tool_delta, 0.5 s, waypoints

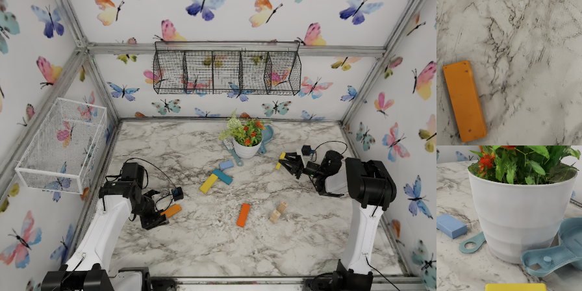R 284 806 569, -87 6 48, 48 -2 88, 29. L -168 759 308, 37 92 16, 36 2 -93, 50. Camera 885, 1 79 62, 100 -2 0

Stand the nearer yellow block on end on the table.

R489503499498499501471 L469454549510500475501
